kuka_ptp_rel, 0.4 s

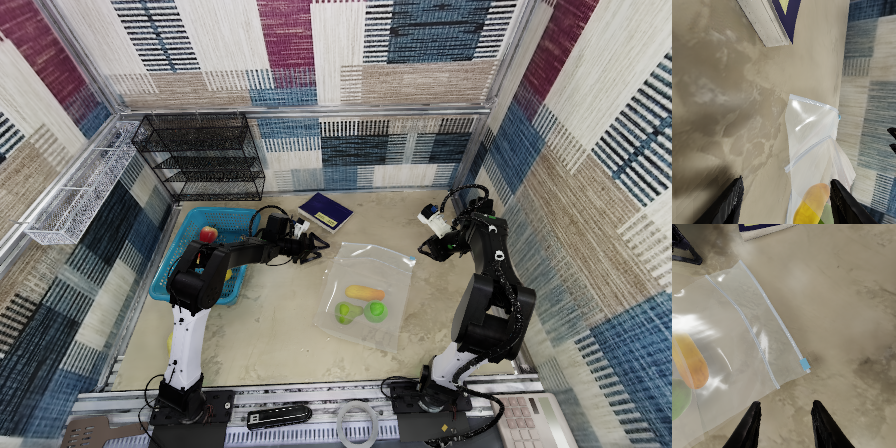R joints -21 94 76 -55 -35 -51, 363 -345 156, 42 44 -79, 60 -79 -13, 36. L joints -24 131 83 4 47 -49, 438 -29 42, 14 -87 -48, -2 -48 87, 61. Camera -110 -75 883, 62 -1 -79, -4 -100 -2

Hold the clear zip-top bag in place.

R: GRIP(36.1)
L: PTP_REL {A1 -0.31, A2 -0.58, A3 -2.24, A4 2.06, A5 -0.25, A6 -0.30}
L: GRIP(59.9)
